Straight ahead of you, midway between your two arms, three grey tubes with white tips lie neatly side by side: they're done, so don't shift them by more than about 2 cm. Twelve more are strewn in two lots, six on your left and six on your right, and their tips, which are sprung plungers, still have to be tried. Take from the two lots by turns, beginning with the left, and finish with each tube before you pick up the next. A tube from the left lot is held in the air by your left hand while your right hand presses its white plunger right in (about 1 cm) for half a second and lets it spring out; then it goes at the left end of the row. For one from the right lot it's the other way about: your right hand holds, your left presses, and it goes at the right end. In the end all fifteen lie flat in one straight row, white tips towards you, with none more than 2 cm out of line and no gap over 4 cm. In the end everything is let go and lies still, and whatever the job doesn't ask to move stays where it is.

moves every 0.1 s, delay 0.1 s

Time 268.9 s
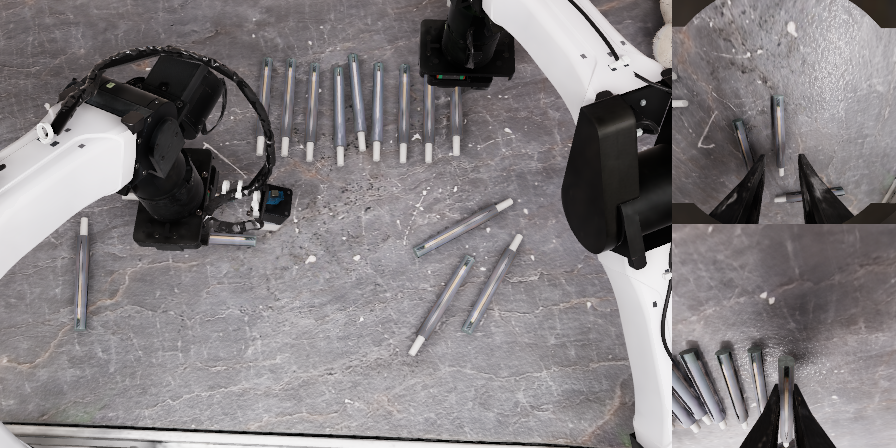C571 R538701365500600503600500497013 L464695316508600498492499400035

R499497500
R499497501
R500501501 L503506501
R499505501 L506513502
R499509500 L512519501
R499511501 L516525499
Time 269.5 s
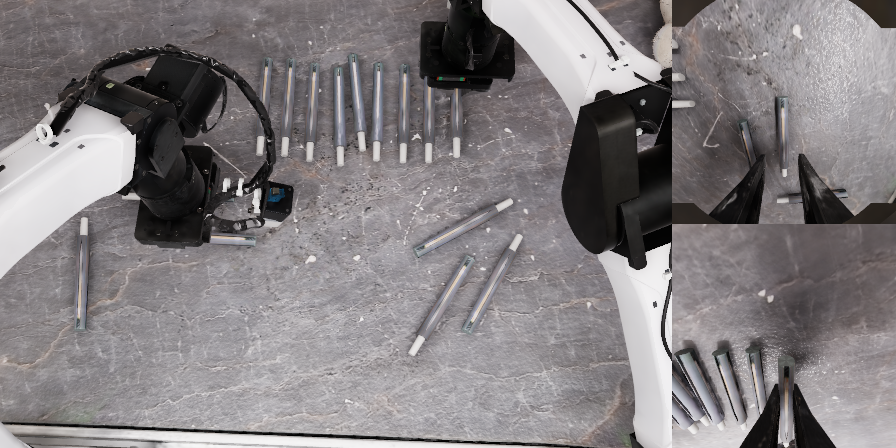C571 R538702365501600503600500497013 L465695317509600500492500400035

R498510502 L515528497498499501500
R498507504 L511529495497499501500
R497505504 L505525496497499501500
R498504504 L503522496
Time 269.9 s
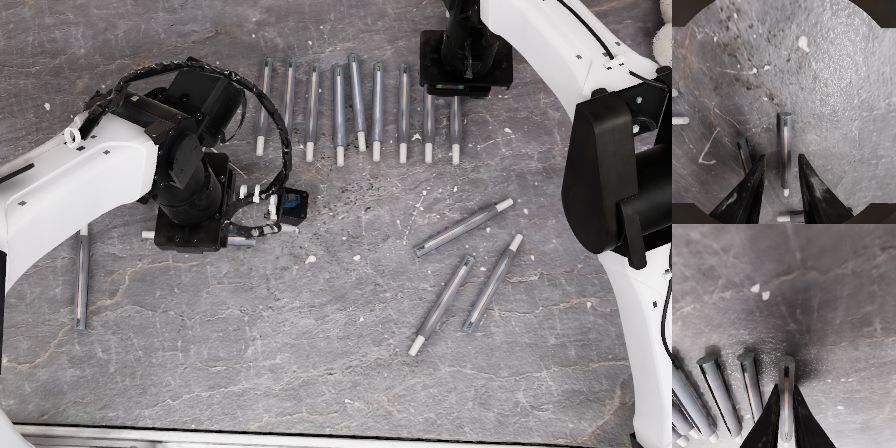C571 R539705364501600502600499497013 L469699318510600501493502400035

R499503502 L502518496
R499502502 L502515495497500502500
R499502501 L501513494497501502500
R499502501 L501513494497501502500
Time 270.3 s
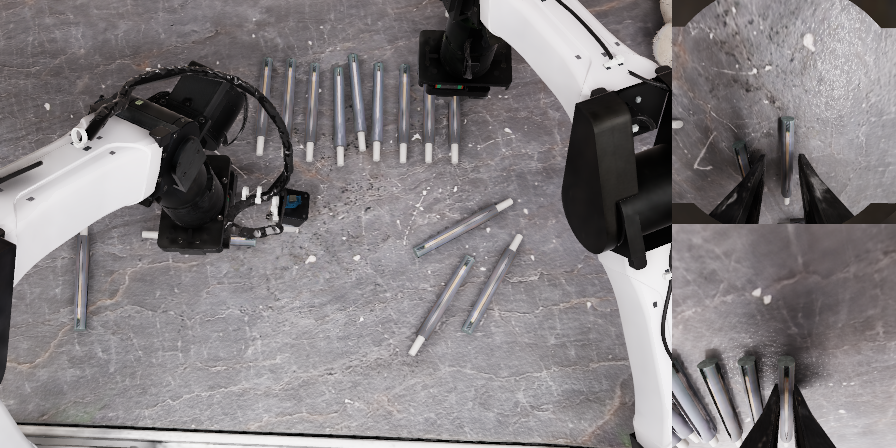C571 R538706365500600503600500497013 L469701318510599501494502400035

R499502501500500501514 L501513493497501502500
R499502501500500501513 L501513493496501502500
R499502501500500501511 L500511493497501502500
L499506496
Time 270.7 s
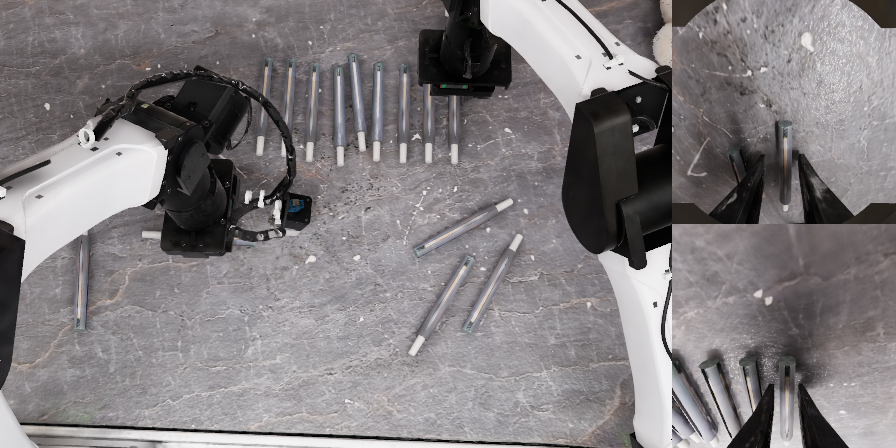C571 R538706365500600503600500497024 L469704317509600500493500400035

L499502499
hold
R500492500 L500500501500500500465
R500482500 L500500500500500500465
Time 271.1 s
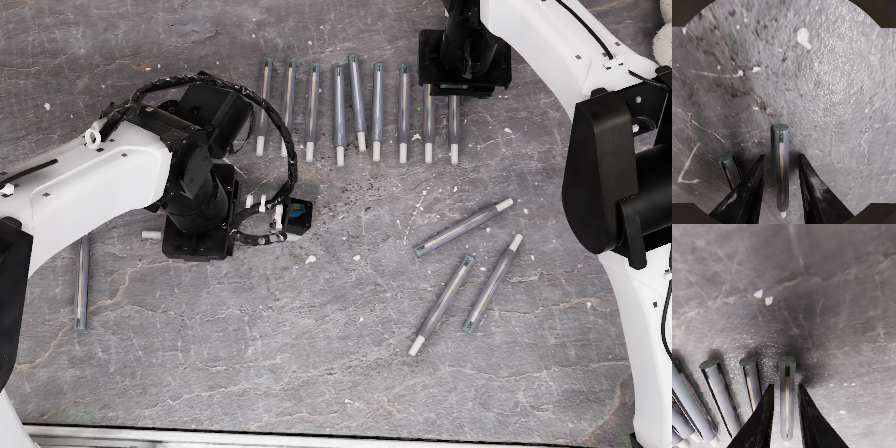C571 R538706365500600503600500497024 L469705316509600499493500400035

R500458501 L500500500500500501485
R501435502 L500500500500500501488
R502436500501500500500 L499492500500500500488
R506455491499500498500 L499484501500500500488
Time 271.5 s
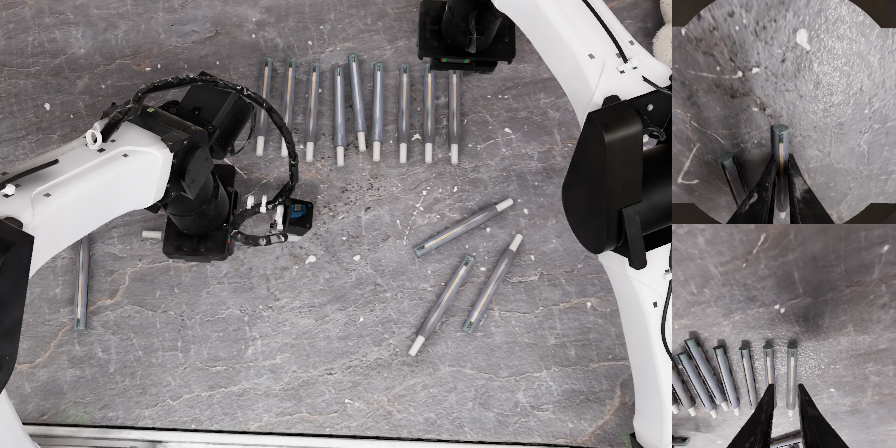C571 R536691369496599510600504497024 L469705316509600499493500400012

R507487477494502496500 L500465502500496500490
R504498474494504496500 L500448504500493500490
R494496468501509499500 L502447507500479501490
R484491465509512502500 L502454505499467502490
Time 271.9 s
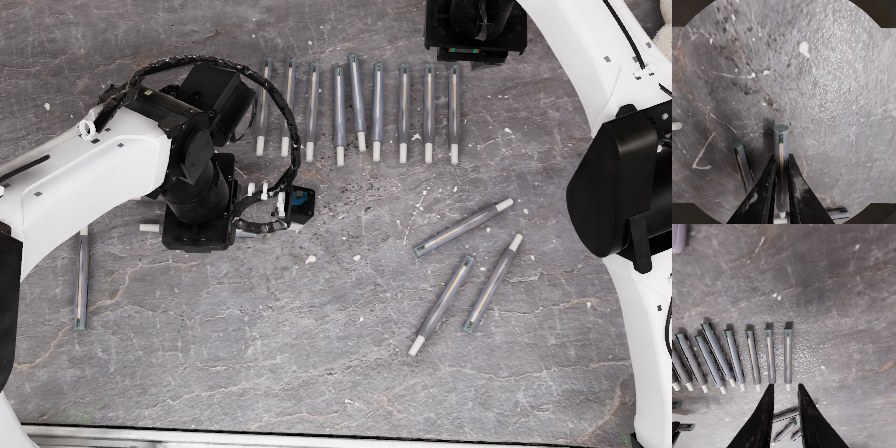C571 R538687365498600505600502496024 L470700317508600498495498400012

R475487460516517506476 L503473504496451504490
R470485465523520508476 L503485504495439505490
R468487470525523510490 L504491509496430505490
R469491472525525511500 L504496512496425505490
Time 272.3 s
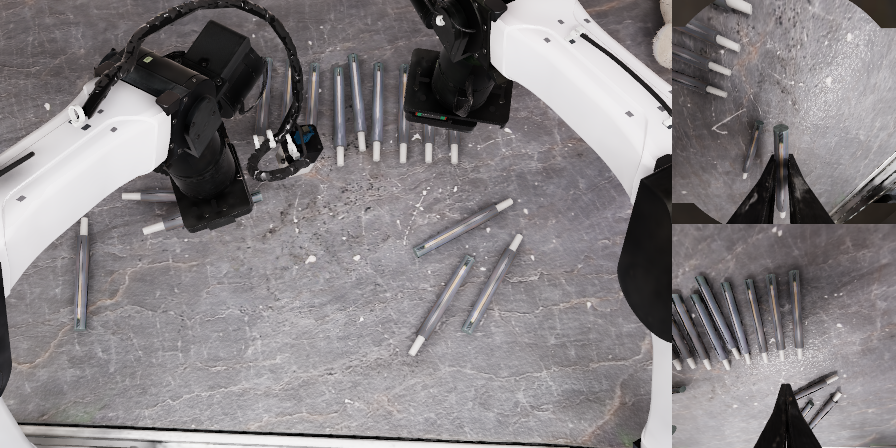C571 R531686344496599512599505484000 L473689321506600501541498409012

R469496473525526513500 L504498513497422505490
R471500471524527513500 L505497515499421505490
R471506471523527515500 L505496515501421504490
R471511471523527516500 L505495515502421504490
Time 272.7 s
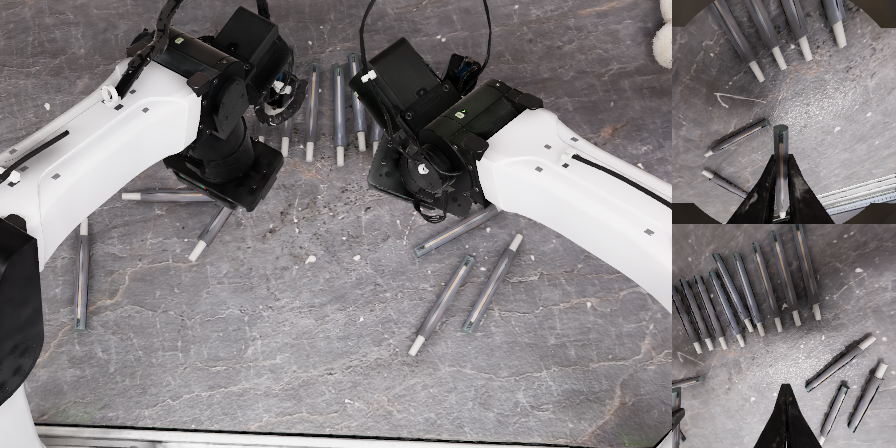C571 R522688327492595531593518468000 L477690326502600500591499459013

R473510476522526516500 L504495515503420504490
R475505482521525516500 L504496516504420505490
R471494500518521514500 L503497514504424504490
R469489513515517512500 L501497512504429504490
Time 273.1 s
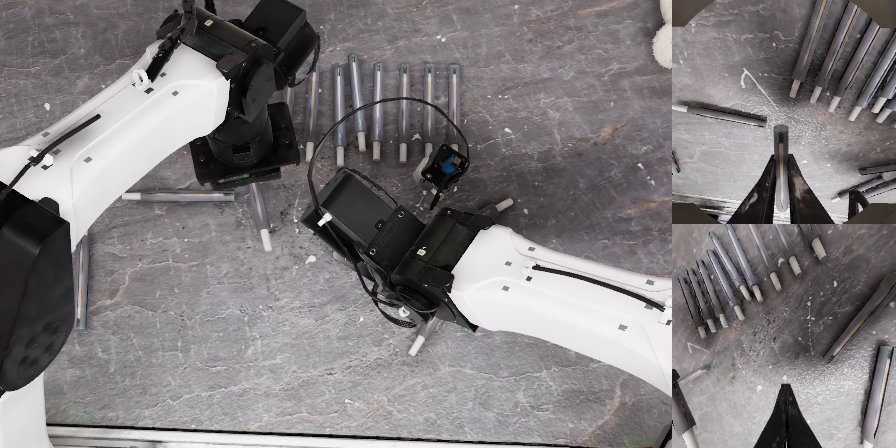C571 R513694314489588546584533457000 L480689332498600502595501532013

R472488523511513508500 L498496508504443504490
R475494523508509504500 L497496507503455504490
R485498517506506500500 L495496503502472504490
R493499511505504499500 L495497501501484504490
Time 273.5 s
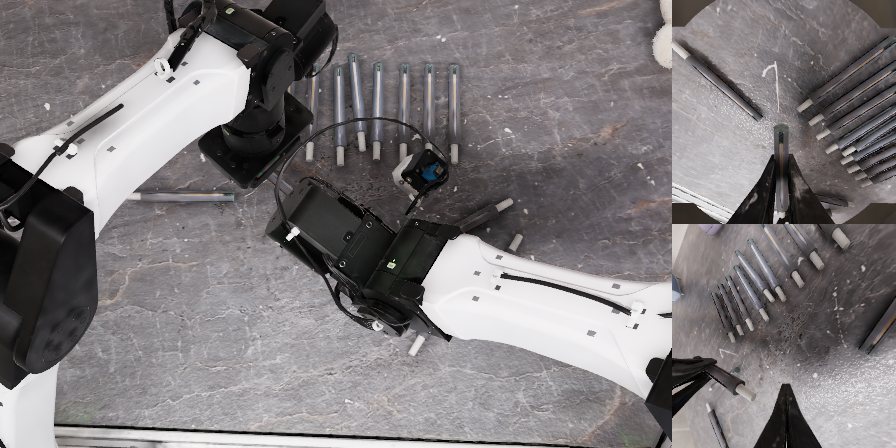C571 R505692317486583554576544452000 L482689335495600504567500574013

R497499508504503498500 L494497499500492504490
R498499507504502498500 L494497499500496504490
R498499507504502498500 L495497500500498503490
R498499507504502498500 L495497500500499503490
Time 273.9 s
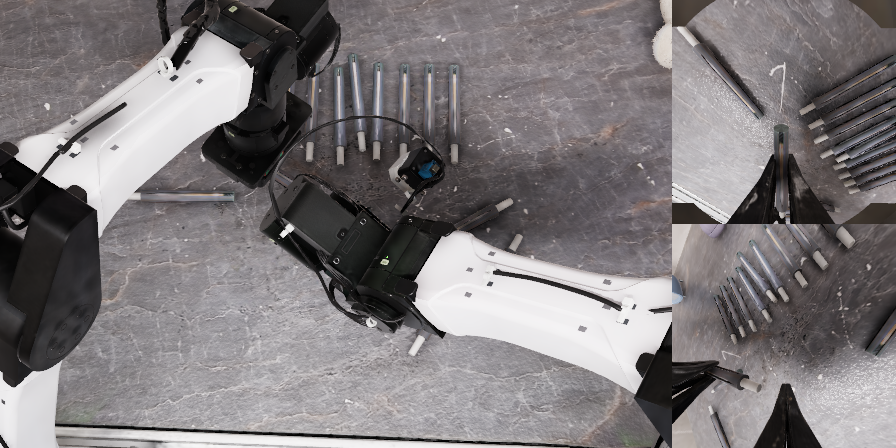C571 R504692318486582555575545451000 L482689335494600503557501582013

R498500506503502498500 L496498500
R498500504 L496499500
L497500500
hold
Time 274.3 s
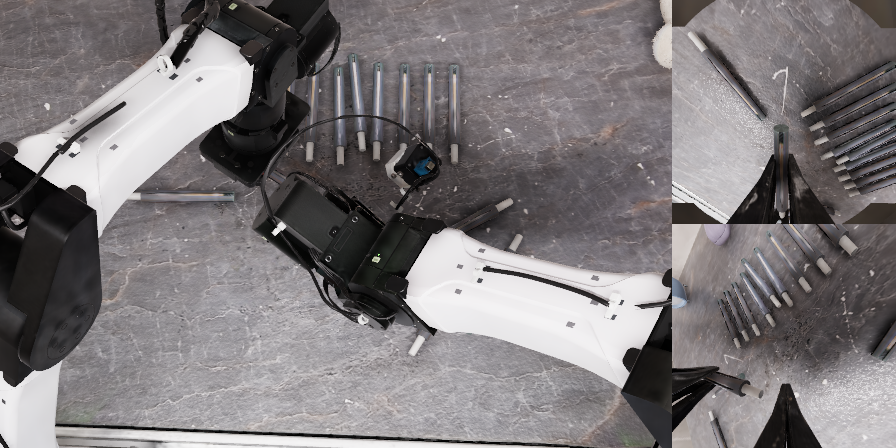C571 R504692320488581558575545451000 L481689335492600504556502583013

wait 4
R501501499
R501502499
R501501499
R501502499
R497502501
R493502504
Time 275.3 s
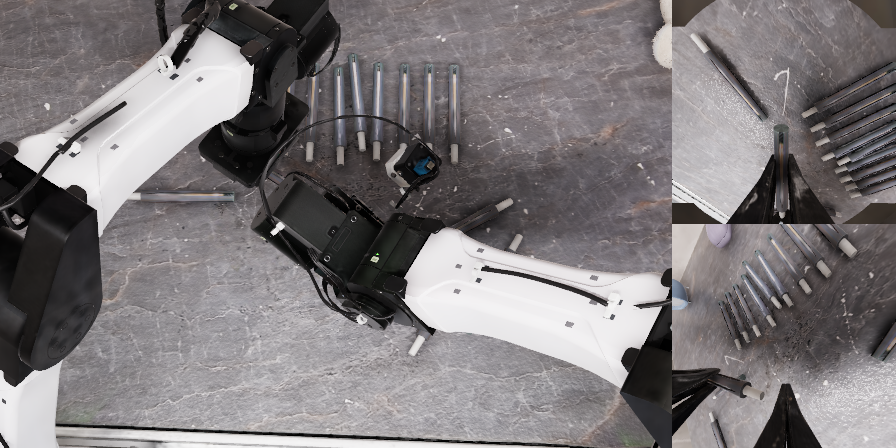C571 R504691320489581558575545451000 L480689335491600503556502583013

R483501510
R476501514
R477500513
R483501510
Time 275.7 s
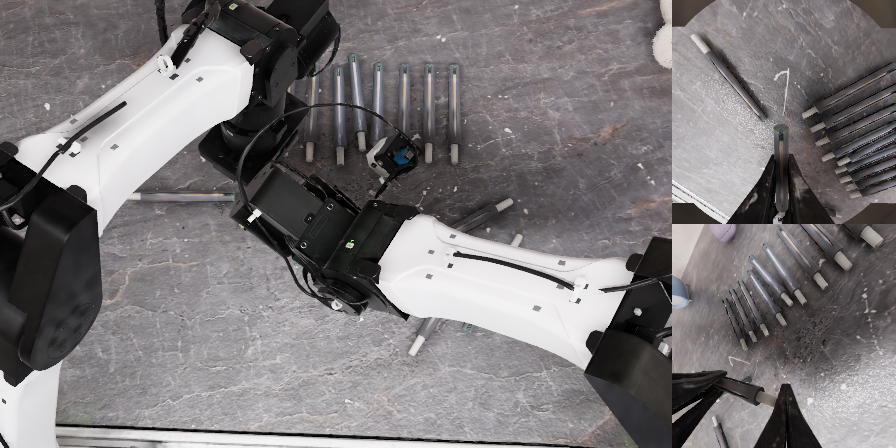C571 R498692323489581558575545451000 L480689335490599504556502583013

R490498506 L503500499
R492496505 L505500498
R494496504501500503500 L505500498
R493496504502500503500 L505500498
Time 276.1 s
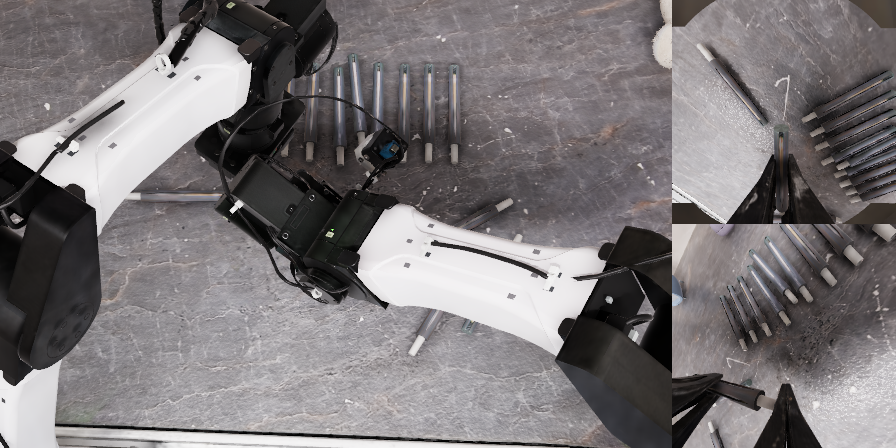C571 R497693324491582557576542450000 L479689336489599505556502583013

R493496505502500504500 L505500498
R493496505502500504500 L504500498
R493496505502500504500 L504500499
R493496504502500503500 L503500499
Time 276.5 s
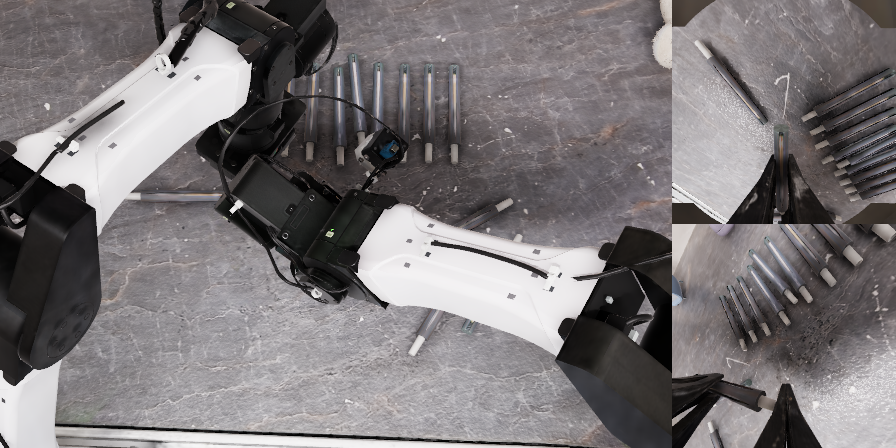C571 R497693324491582557576542450000 L479689336490599504556502583013

R494496504501500503500 L502500499
R494496504501500503500 L502500499
R494496503501500503500 L502500499
R495496503501500503500 L502500499
R495496503501500503500 L502500499
R495496503501500503500 L502500499
R495496503501500503500 L502500499
R495496502501500503500 L502500499
R494496502501499503500 L502500499
R494496502 L502500499
R495496502 L502500499
R495497502 L502500498
R495497502 L502500498
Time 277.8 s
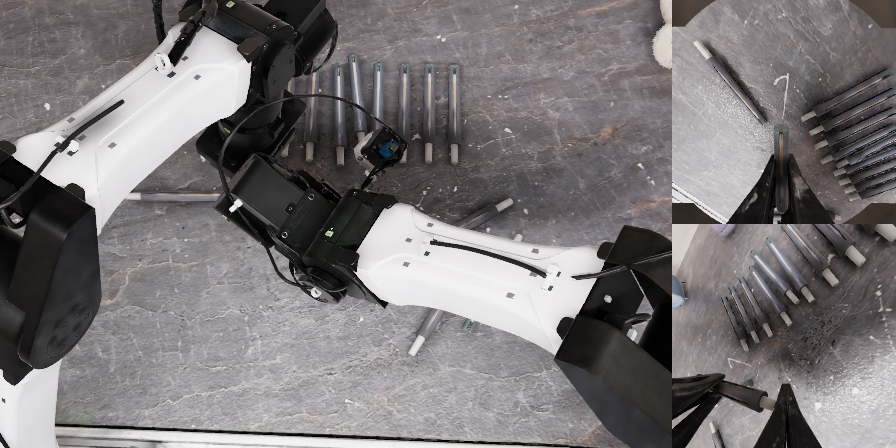C571 R497693325491582557576543451000 L479689336490599504556502583013

R495497501 L502501498
R496497501 L502500498
R496497502 L503500498
R496497502 L503501498
R496497502 L502501498
R496497501 L503501498
R496497501 L503501498
R497497502 L503501498
R497497502 L503501498
R497497502 L503501498
R503497497 L503501498
R511497492 L503501498
R527497483499499501500 L503501498
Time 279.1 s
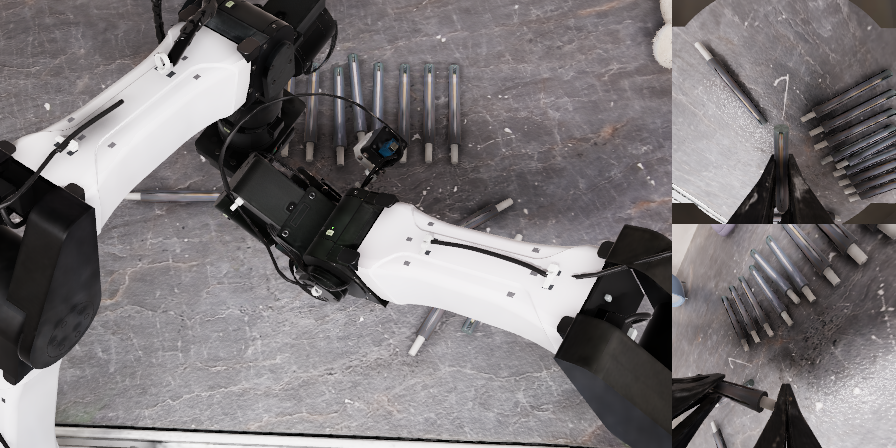C571 R496693325490581557575544451000 L479688336490599505556502583013

R544496474497499499500 L503500498
R558496466489498494500 L498500508500508500490
R565498463483497490500 L489500520501514503490
R578502458474495485500 L478501542503531504490
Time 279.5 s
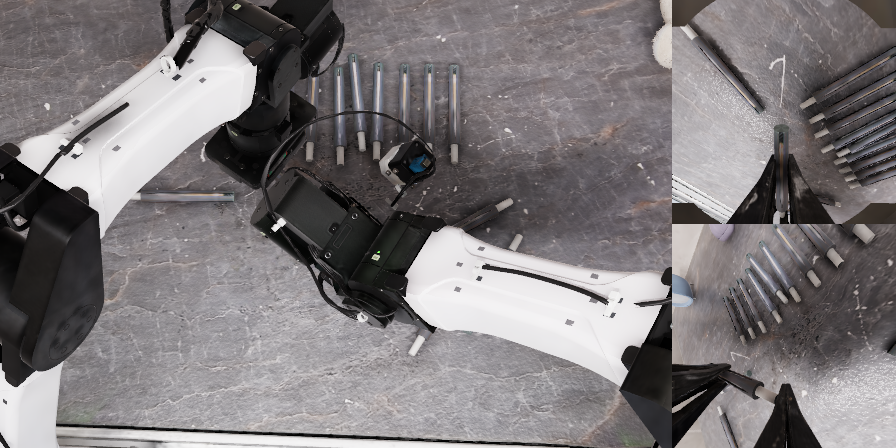C571 R502690320482581557572550452000 L484688335497600502560500580013

R596512448465493478500 L469503556502544506490
R600523441458490472530 L458507569503556507490
R595529436454488470530 L454509573504563508490
R577533438456488472520 L457518560504559509490
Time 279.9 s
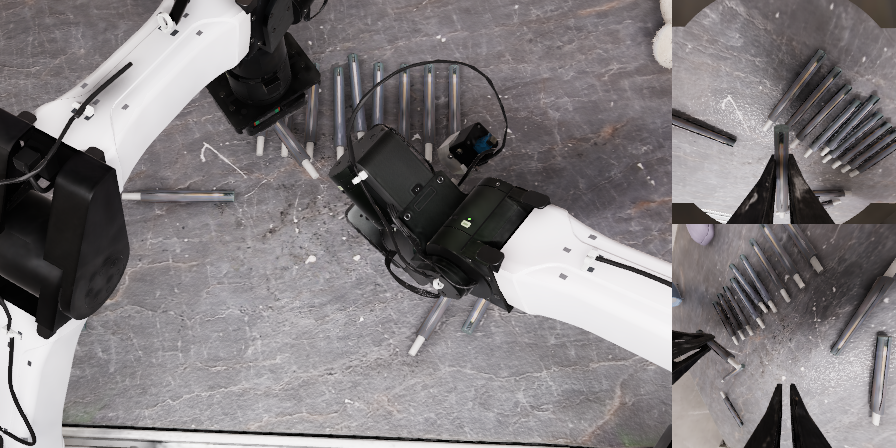C571 R514683318479587544573544447009 L485689349503600505583495556013

R561529444460489476500 L461525546503553510490
R546530451468491479500 L467526526501537511490
R541533455474494481500 L472523516501524510490
R539528457479496482500 L474514510502512509490
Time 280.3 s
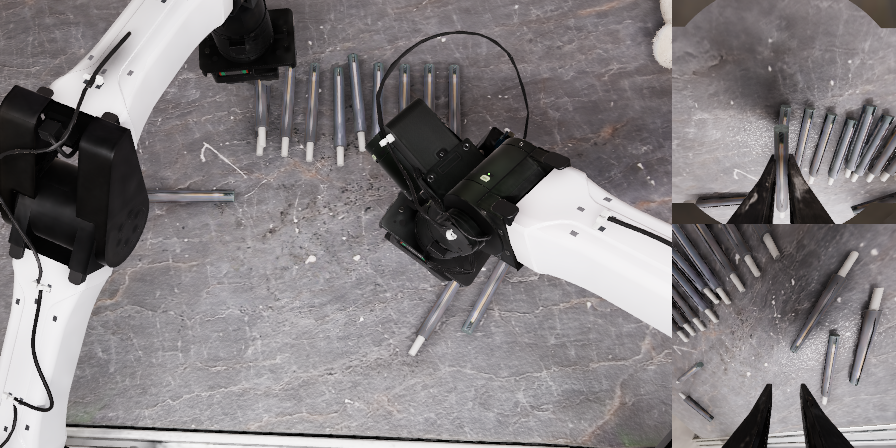C571 R524690311486598517582521446029 L480697365506600506600494503013

R539521461482498484500 L474507510503505508490
R540519463483499484500 L473505509503501508490
R540518463484499483500 L473504509503499508490
R540518464484499483500 L473503510503498508490
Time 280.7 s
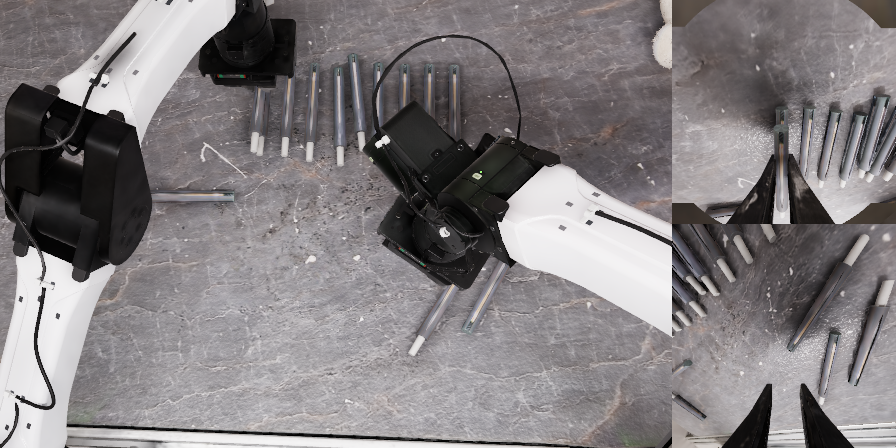C571 R524691310486598514583519448029 L480699364505600505600495494013

R540518463484499483500 L474502510503498508490
R540518463484500483500 L474501510503498508490
R538515465485500484500 L476501510503498507490
R533510471487500486500 L481501508503498506490
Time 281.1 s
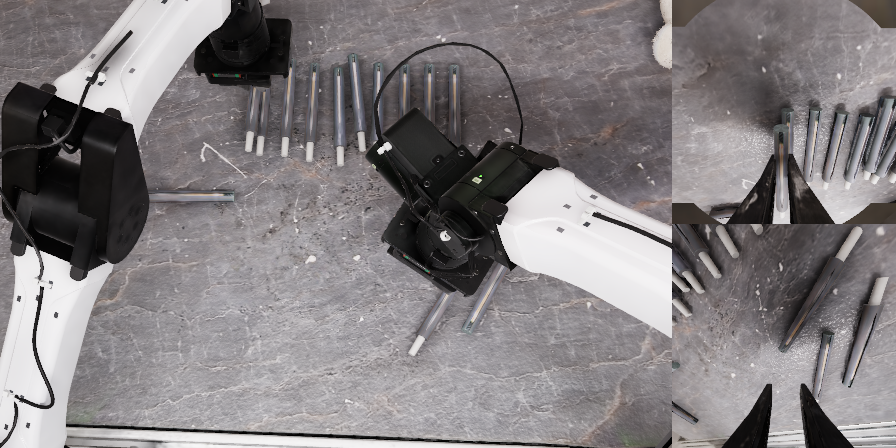C571 R526694308488599510584515448029 L478699365504600505600496494013

R527505477490500488500 L488501505502499505490
R521502481492500490500 L495501501501500503490
R518502484493500492500
R514501487494500493500
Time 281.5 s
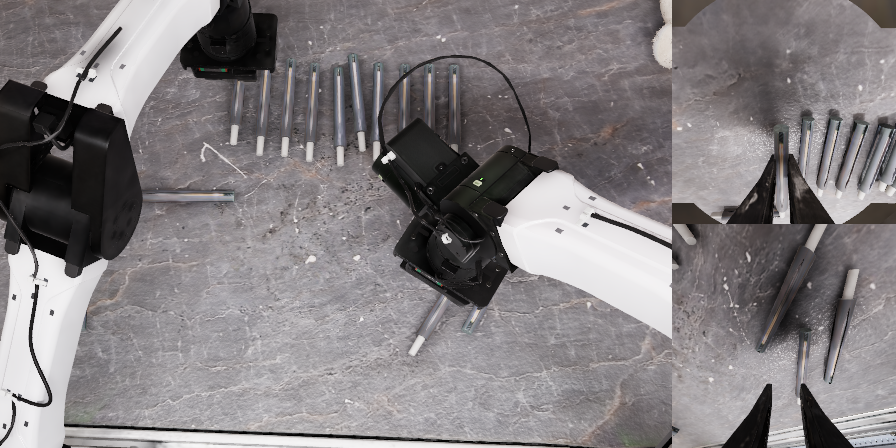C571 R530695304494600505585508447029 L474699367500600508600500496013

R511501490496500495500 L502499499
R507500494498500497500 L503499499
R504500497 L502499500
hold
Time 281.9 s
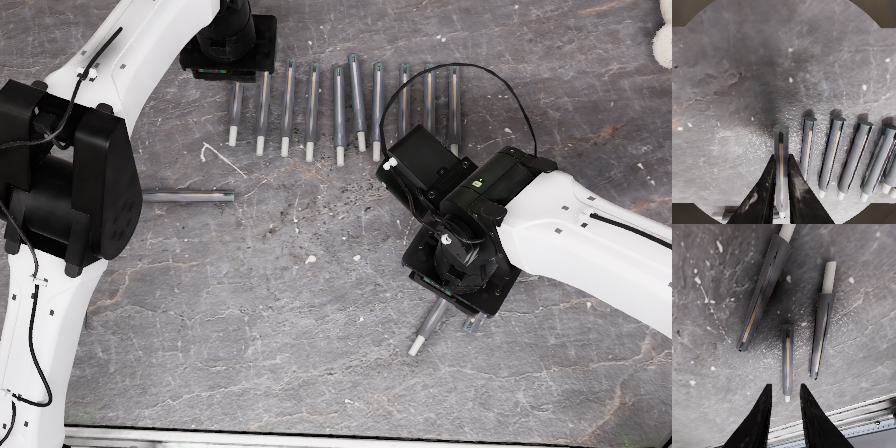C571 R533696301498600500585501447029 L473700367499600507600501495013

hold
R499498502
R498498502
R498498501
R498498501
R498498501
R499498502
R499498502
R499498501
R499505503 L501503500
R500512504 L501507500
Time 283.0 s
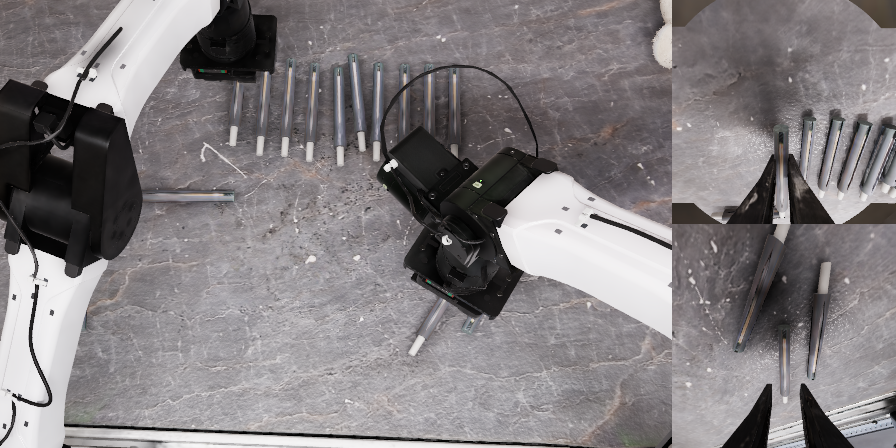C571 R534696301500600499585500447029 L473700367499600507600501495013

R502518507 L500511500
R504523510 L500515499
R503523510 L500514499
R502524507 L500512500
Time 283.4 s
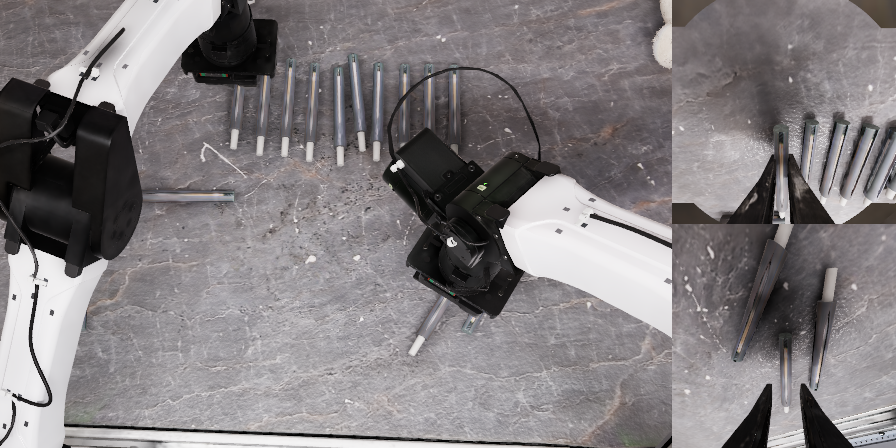C571 R535699302498600501585502447029 L474702367499600507600501495013

R500520504 L500509501
R500518503 L500509500
R500514502 L500507500
R501511501 L499506499
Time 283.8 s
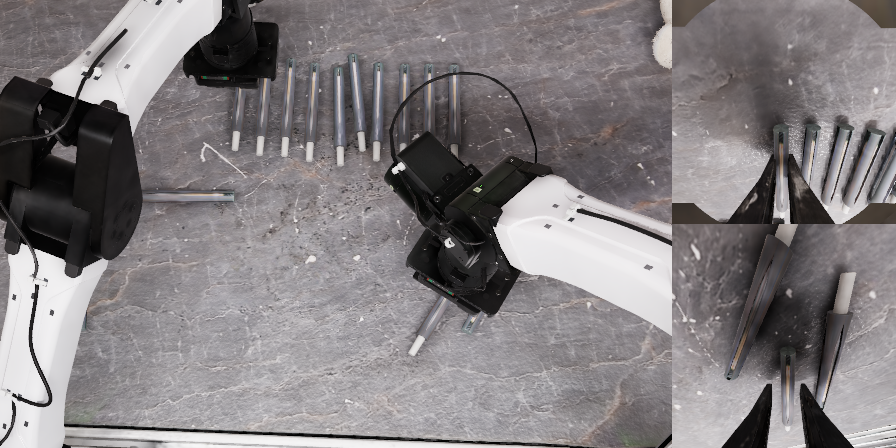C571 R535704304498600501585502447029 L474704367500600508600501495013

R501509501 L499506498
R502508500 L499506497
R503508499 L499506497499500501514
R503508499498500498500 L499505498499500500513
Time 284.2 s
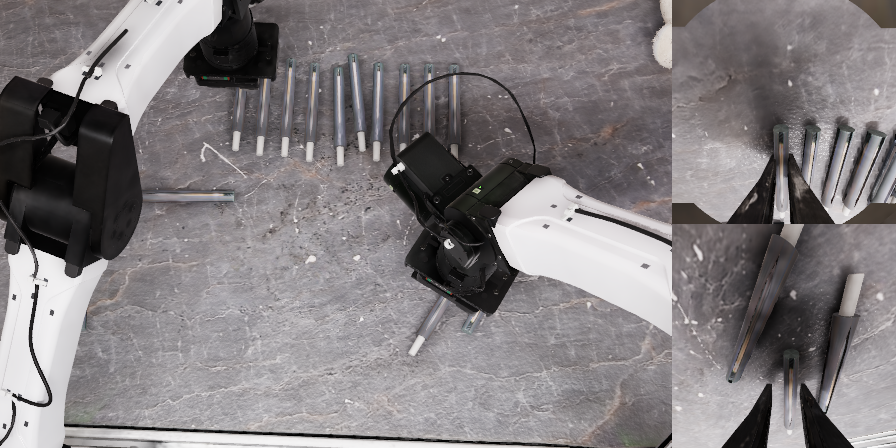C571 R534704304497600502585503447029 L474704367500600508600501495013

R503507499 L500502500500499500511
R501504499
hold
hold
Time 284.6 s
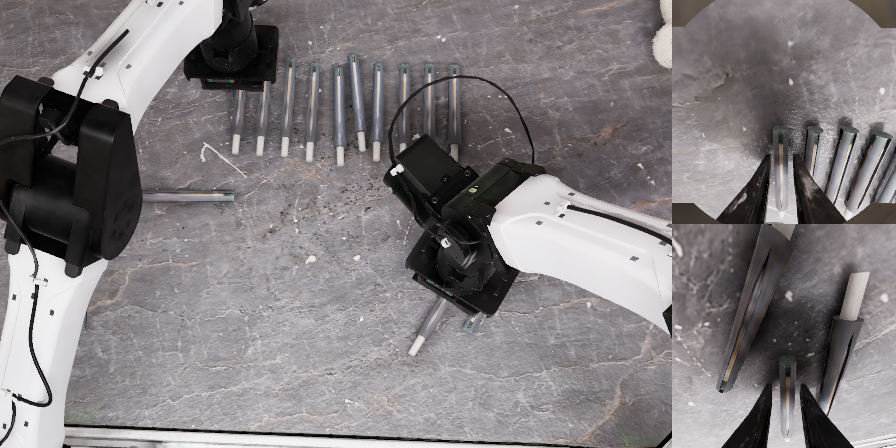C571 R535706304499600500585501447029 L474705367500600508600501495024

R500500500500500500471 L499491499
R500500500500500500471 L499481499
R501500499499500500487 L500457500501500500500
R501501499499500499488 L500434501503500499500
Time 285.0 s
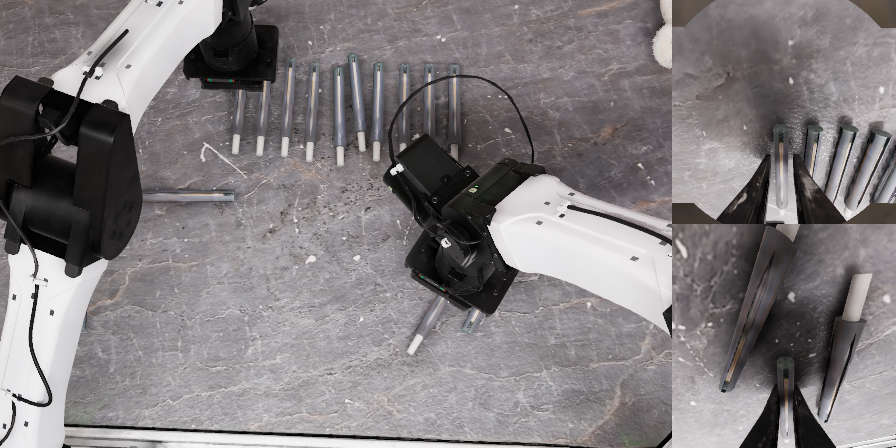C571 R535706304499600501585502447013 L474703367500600508600501495024

R501493499499500499488 L500436499504500499500
R501485499 L497450493
R500466503499502499490 L497471486498499501500
R497448511501503501490 L499480487
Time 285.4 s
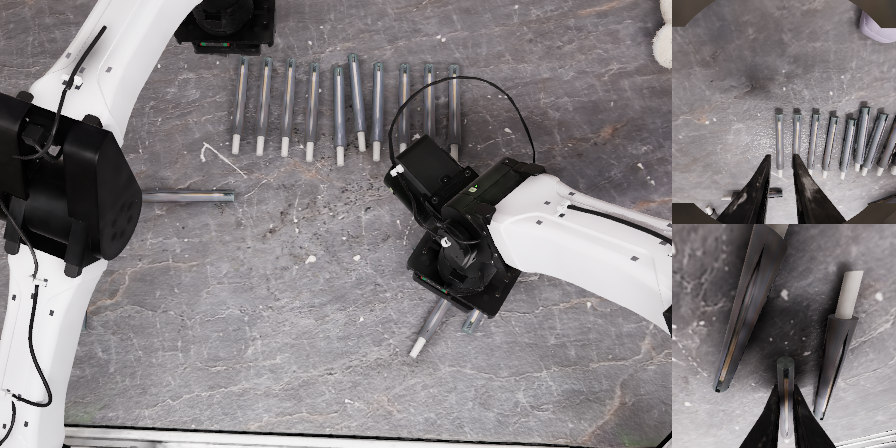C571 R536706303500600499585500447013 L474688370502599513600499495024

R494446529502509502490 L508491476500493500500
R495453541502514502490 L516488468503488499500
R496472555500521500490 L531477457514480495476
R496489562498525498490 L544469457525474491476
